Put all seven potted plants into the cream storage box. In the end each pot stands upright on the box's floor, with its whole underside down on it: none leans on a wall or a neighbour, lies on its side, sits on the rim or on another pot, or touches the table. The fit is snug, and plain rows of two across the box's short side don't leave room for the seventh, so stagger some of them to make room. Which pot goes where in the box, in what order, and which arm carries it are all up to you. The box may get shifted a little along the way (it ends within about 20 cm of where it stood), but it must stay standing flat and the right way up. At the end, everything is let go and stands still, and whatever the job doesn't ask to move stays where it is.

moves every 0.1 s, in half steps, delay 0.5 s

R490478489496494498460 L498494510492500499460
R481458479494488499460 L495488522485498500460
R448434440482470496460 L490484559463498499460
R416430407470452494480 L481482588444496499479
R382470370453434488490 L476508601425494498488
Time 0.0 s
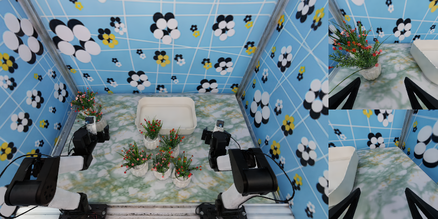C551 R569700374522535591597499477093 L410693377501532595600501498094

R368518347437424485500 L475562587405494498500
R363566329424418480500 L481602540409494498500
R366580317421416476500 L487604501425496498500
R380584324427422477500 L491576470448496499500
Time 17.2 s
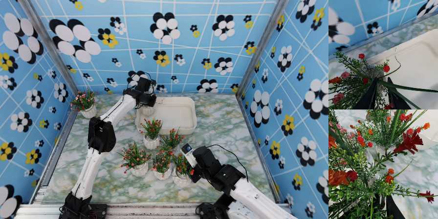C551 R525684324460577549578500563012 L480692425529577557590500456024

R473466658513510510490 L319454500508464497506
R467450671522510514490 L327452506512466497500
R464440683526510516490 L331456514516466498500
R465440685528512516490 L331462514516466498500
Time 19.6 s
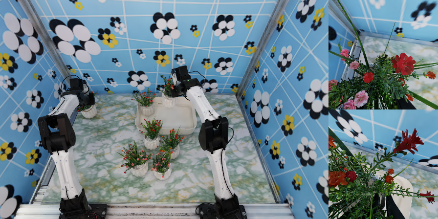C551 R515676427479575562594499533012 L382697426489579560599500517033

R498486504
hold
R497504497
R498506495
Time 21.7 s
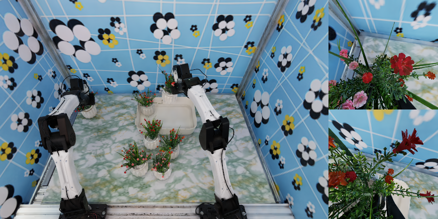C551 R516671429479571567595500530012 L383697426490579560599500517033

R500538511 L502534505
R498530514506500501490 L498526506
R497536516504500500490 L497516507
R497538516 L498516506
R496550520502500501490 L497518503
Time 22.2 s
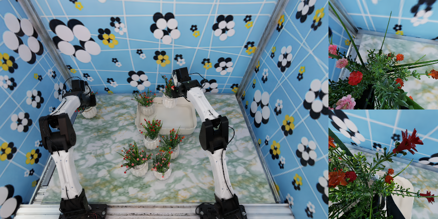C551 R516682427480577561595500530012 L384701425490580560599500516033

R497572516 L497518503
R497576516496500498490 L497518501
R498584514 L497518501
R500574511494500498490 L497518501
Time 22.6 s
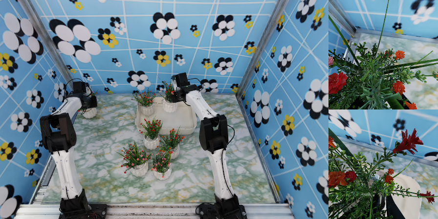C551 R516688427480577561595500530012 L385702426490579561599500515033

R499558508 L497516501
R499538508 L497514501
R499528508 L498510499
R499526508 L498504499
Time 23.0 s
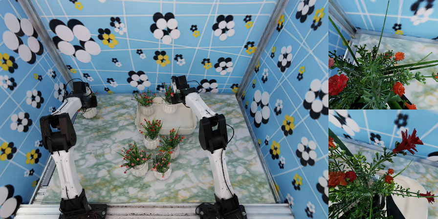C551 R516695429480577560595500530012 L385702426490579561599500515033

R499528506
R500528504
R500528504
R501528503
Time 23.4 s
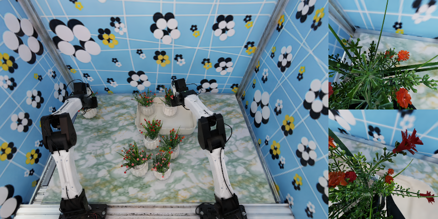C551 R516699429481578559595500530012 L384704426490579561599500516033

R502522501
R502512501
hold
hold
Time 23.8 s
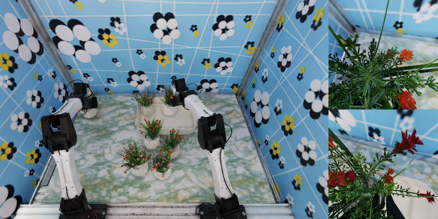C551 R515700429481578560595500530012 L384704426490579561599500516033

R502502501500500500514 L500498500500500500468
R502500501500500500512 L500498500500500500468
R500502500498500499510 L500498500500500500487
R503506493 L501500498501500498490
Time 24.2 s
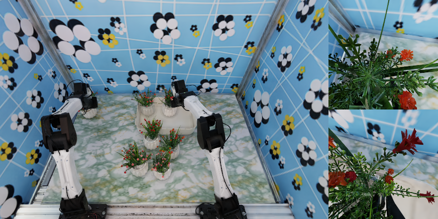C551 R515702429481578559595500530012 L384704426490579561599500516033

R503508493 L503498499501502498490
R504510491494500498500 L503500499501502498490
R503488493 L503476499
R503464493 L503450499
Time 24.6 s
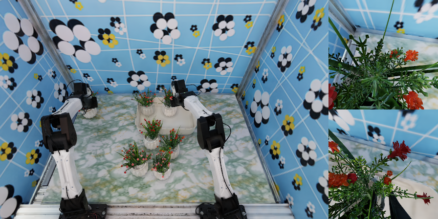C551 R515701431480577561595500530023 L384704426489579561599500517012

R501416494500500500500 L503398499
R501380492502498501500 L502346501
R497400457496494498500 L500302509510500502490
R495436421489490495500 L504288506514500504490
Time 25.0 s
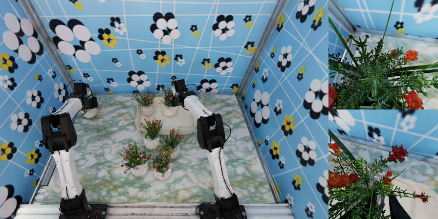C551 R515701430481578560595500530023 L384704426489579561599500517012

R487492364480482491500 L531324485512506503490
R477490333485474494500 L556368467508510501490
R460468317498468499510 L603432458494520499490
R446444328511464505510 L639442460494528499490
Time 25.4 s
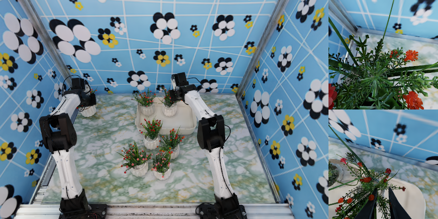C551 R515683432479574564595500530023 L384689427490580560599500516012

R445444335515464506505 L661426465502532501490
R451458337512466507500 L664418469511534500490
R455482332507466505500 L659410465518532499490
R458498327505466504500 L652410461520532498490
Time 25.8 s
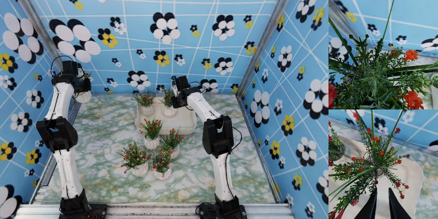C551 R516689406480585548592500538028 L390671426492578562599500513012

R459512323503468503500 L650412467523530497490
R462520322501468503500 L652414477526530496490
R466536337501472503500 L656420478526530496490
R472550353501478503500 L656424476524530495490
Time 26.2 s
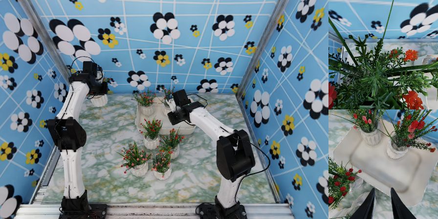C551 R510684378471584546584500554033 L418673421504584555600499494012

R484548397503488503500 L655428476524530495490
R491536435503496503500 L652430481523530493490
R494510478506502507500 L651450485523528493490
R498496495508504508500 L651478485518528495490
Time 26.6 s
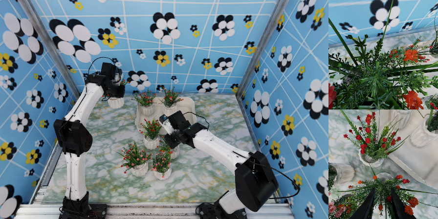C551 R503689348463585537571500570033 L445671415515583554597499475012

R498490499506504507500 L641510483512526497490
R500492496505502504500 L635520491513524495490
R501494494 L596506500516518494490
R501496494 L565486511518512493490
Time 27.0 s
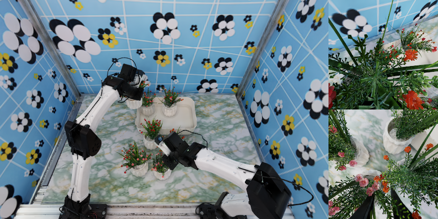C551 R501697333462586533566501575033 L471666409527579555590498457012

R502496494 L535458520520506489490
R502498496 L516450524519502491490
L507452523519500491490
L506454522517500492490
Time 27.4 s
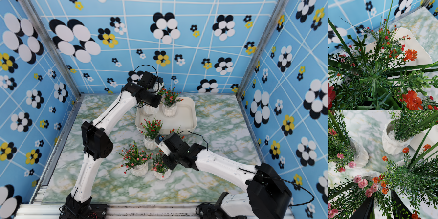C551 R501697334461585534566501575033 L493678403533582547583498444012

L506454522517500492490
L505452519516500494490
L504452517516500494490
L503460514513500495490
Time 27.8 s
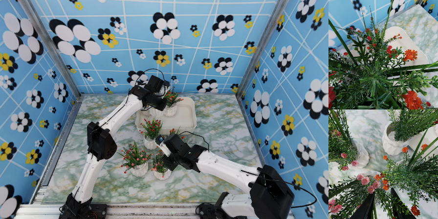C551 R501696333460584536567500574033 L497678402535581548582498442012

L498474510508500497490
L496480505
L495484502
L496490498
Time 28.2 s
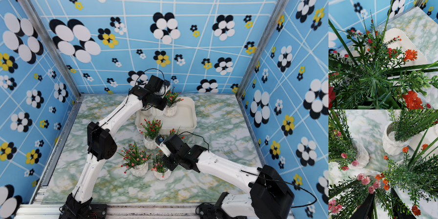C551 R501696333460584536567500574033 L498676404537578550581499442012

L497496497
L500496496
L500496496
L500496496
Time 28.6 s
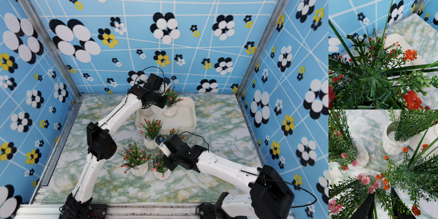C551 R501696333460584536567500574033 L498673405538576553581499442012

L500496496
L500496496
L500496496
L500496496
L499496497
L499496497
L501496498
L501496498
L501496498
hold
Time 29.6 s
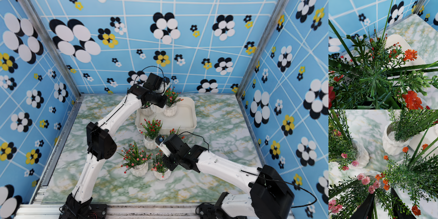C551 R501696333460584536567500574033 L498674405538576553581500442012

hold
hold
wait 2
R500514500 L500516500
R499526502 L500532500
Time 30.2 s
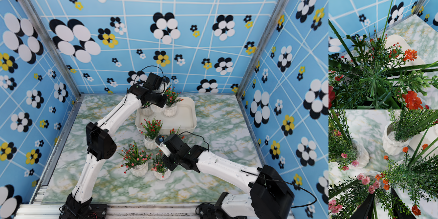C551 R501696333460584536567500574033 L498673405538576553581500442012

R499538502 L500550500497500501490
R496542505 L504558506
R495534507 L508560512
R492522508 L510560513503500499490
R492508509 L511558514
R492504509 L511556516506500496490
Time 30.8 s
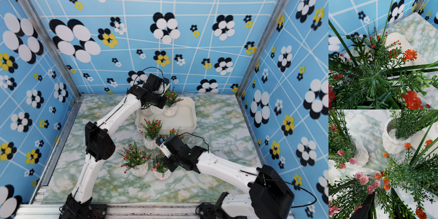C551 R502699332460585535567500574033 L497677404537578551581500442012

R495506507 L509566515503500497490
R498508504 L507568514
R498508504 L509560515
R499508502 L510564513503500499490
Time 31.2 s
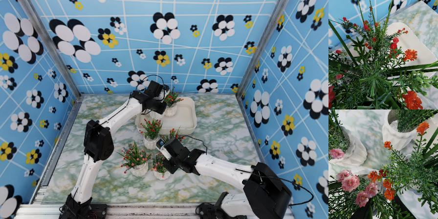C551 R502703333460585535567500574033 L497687403536579549581499442012

R499508502 L509556510
R501504503 L509550510
L505548509
L502552505
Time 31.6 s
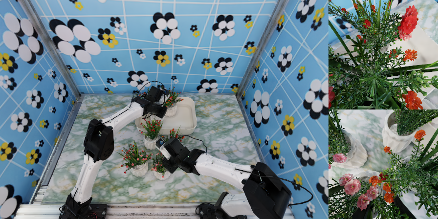C551 R501703333460584536567500574033 L497696404536579550581499442012

L499554502494500504490
L499554502494500504490
L499554502494500504490
L502554501494500504490
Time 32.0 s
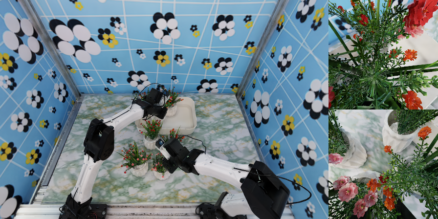C551 R501704333460584536567500574033 L498696405537577552581499442012

L500552500494500504490
L498544499494500504490
L499528497
L500504500
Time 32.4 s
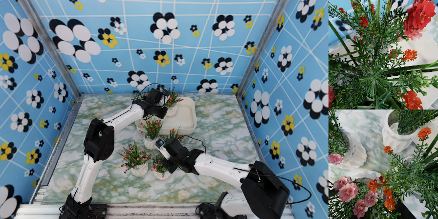C551 R501703333460584536567500575033 L498697405538577552581499442012

hold
hold
R500500500500502500467 L500500500500500500514
R501500498500502500467 L500500500500500500513
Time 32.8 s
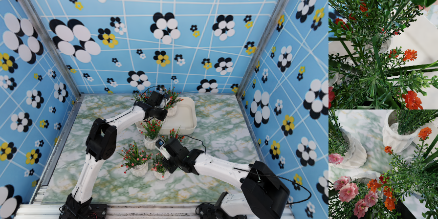C551 R501704333460584536566500575033 L498703405536579550581499442012

R501500498499500502488 L500500500500500500511
R501502498499500502489 L497504497
R501502498500500500489 L496506494
R499502497499500502489 L496506494
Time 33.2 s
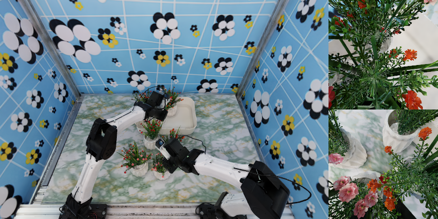C551 R501704333460584536567500575012 L498703405536579550581499442012

L496482494
L496460494
R501478498 L495408496
R501454498 L493370495
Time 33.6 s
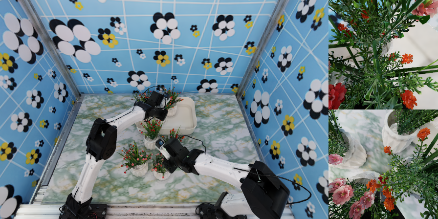C551 R501703333460584536567500574012 L498702406537577551581499442023

R501402498 L465382474497494503500
R495350502 L434422452491490505500
R489310521506502507490 L382478416483482510500
R495302531508506508490 L350488404486476507500
R517358557503512503490 L333478403495470502500
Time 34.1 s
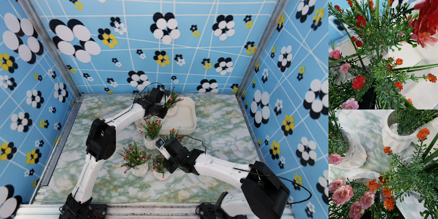C551 R502703333461585535567500575012 L499690407538577552581500442023

R536414583498520499490 L337462414504468495500
R544466615493526495490 L345460420507468494500
R538484634495526496490 L347470416506468496500
R528474645501526503490 L346482413503468497500
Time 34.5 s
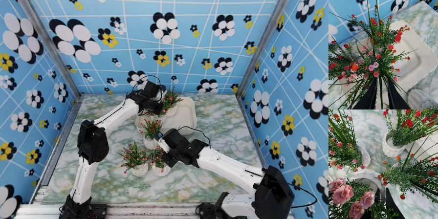C551 R499680336459584537567500574012 L485686395530583547584500446023

R524460655508526508490 L344492408501468498500
R521454657511526509490 L355508413498472499500
R522456660512528507490 L366524416498476499500
R521472648510526507490 L408534432496484500500
